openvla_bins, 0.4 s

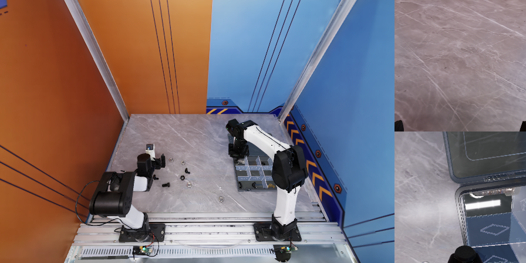R 214 148 891, 3 66 75, 99 7 -10, 15. L -248 138 938, -2 -40 92, 100 3 3, 95. Camera 875, 0 -65 -76

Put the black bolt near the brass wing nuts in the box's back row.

166 125 130 125 124 122 0 128 128 128 128 128 128 253
